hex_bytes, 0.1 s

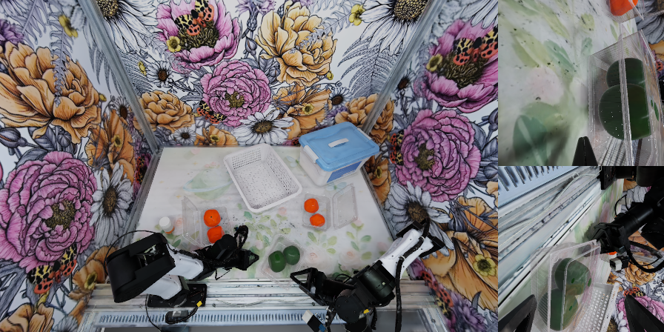R 171 782 156, -80 50 33, -46 -87 19, 84. L 32 859 254, 82 55 18, 57 -73 -38, 0. Camera 886, 1 77 64, 100 -1 0

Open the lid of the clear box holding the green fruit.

7EF80182B8027F48041827E382082A8087F7802FFF
